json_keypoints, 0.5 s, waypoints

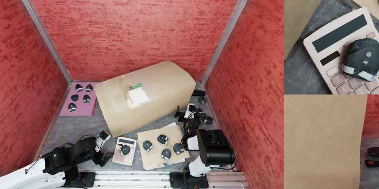R 375 -333 142, 99 -13 -5, -13 -99 -2, 91. L 126 135 134, 47 -51 -72, -68 -73 7, 90. Camera -122 -45 878, 64 -1 -77, 0 -100 1
{"right": {"points": [256.2, -317.4, 147.6, 382.2, -277.7, 143.3, 367.9, -387.7, 140.8]}, "left": {"points": [68.8, 197.0, 220.1, 88.2, 95.5, 138.2, 163.1, 175.3, 130.5]}}

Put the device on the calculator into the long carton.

{"right": {"points": [256.1, -317.4, 147.6, 382.2, -277.7, 143.4, 367.9, -387.7, 140.9]}, "left": {"points": [47.8, 157.2, 237.9, 56.4, 63.4, 145.1, 140.1, 136.3, 145.6]}}
